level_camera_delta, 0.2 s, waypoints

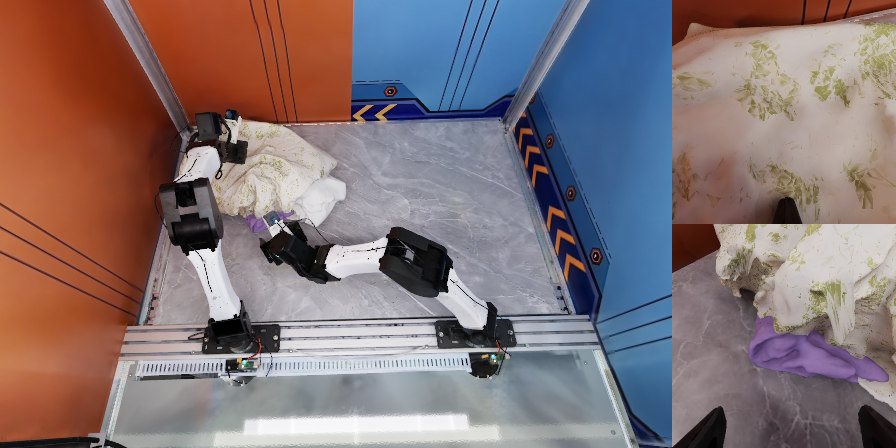R -191 887 461, -55 44 71, 78 -1 62, 77. L -318 851 738, 13 73 67, 98 1 -20, 0. Camera 955, -2 88 48, 100 2 0

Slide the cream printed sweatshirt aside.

R500500500500500500499 L486539502495499499500
